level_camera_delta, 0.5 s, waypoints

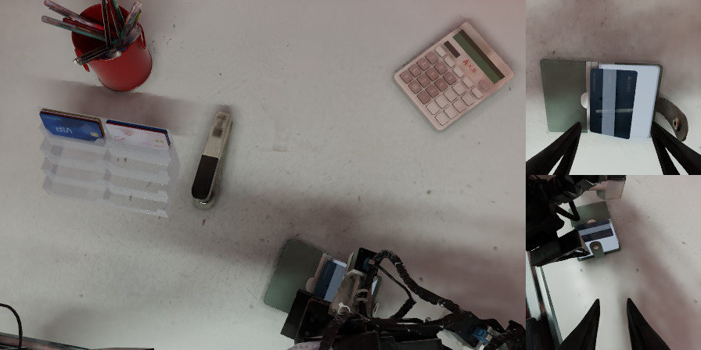R 240 752 -40, -52 75 40, 62 1 78, 35. L 90 790 -15, 1 96 28, 94 8 -33, 85. Camera 817, -1 97 24, 100 1 0

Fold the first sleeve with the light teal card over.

R500500500500500500501 L513488499497501493501
